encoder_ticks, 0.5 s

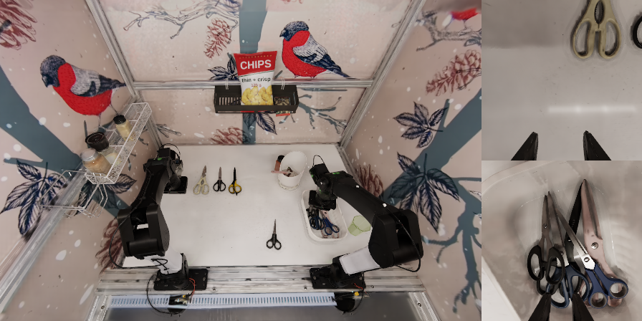R joints 13 84 59 -60 9 27, 260 -275 91, 10 -12 -99, -29 -95 9, 17. L joints 8 90 75 -63 3 9, 319 342 138, 20 0 -98, -1 -100 0, 38. Camera -148 70 883, 65 0 -76, -1 -100 0
2193,3004,2724,1360,2145,2358,17,2143,3074,2905,1326,2086,2146,38

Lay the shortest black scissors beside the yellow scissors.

2173,3021,2612,1500,2129,2339,17,2143,3074,2905,1326,2086,2146,38
